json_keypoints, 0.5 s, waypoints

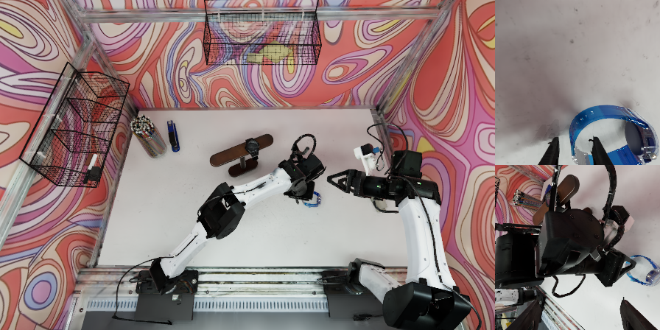R 257 -230 238, 43 72 -55, 19 -66 -72, 68. L 302 -167 25, 11 -31 -94, -29 -92 27, 27. Camera -83 19 938, 49 2 -87, 0 -100 -2
{"right": {"points": [205.5, -316.2, 303.2, 248.7, -200.7, 269.5, 265.6, -259.3, 205.8]}, "left": {"points": [289.5, -129.6, 138.3, 295.4, -188.6, 31.3, 309.2, -145.1, 18.5]}}

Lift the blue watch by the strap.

{"right": {"points": [205.5, -316.1, 303.4, 248.6, -200.3, 270.0, 265.6, -259.5, 205.6]}, "left": {"points": [288.5, -129.2, 130.6, 296.1, -181.6, 21.6, 306.0, -150.3, 12.5]}}
